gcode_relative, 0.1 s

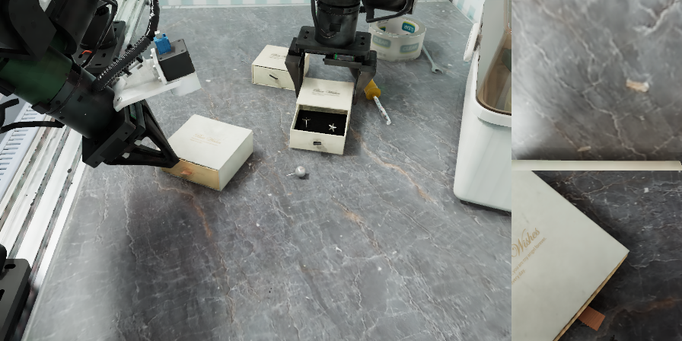R 161 -85 55, 62 16 -77, 22 -98 -2, 6. L 389 100 23, -2 1 -100, 96 -28 -2, 79. Camera 247 -517 388, 4 77 -64, 100 -6 -1

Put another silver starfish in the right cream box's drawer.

T1 G91 G1 X13.6 Y4.7 Z4.9 A-0.1 B0.1 C3.7 S0.0
T2 G91 G1 X0.0 Y0.0 Z0.0 A0.0 B0.0 C0.0 S76.7
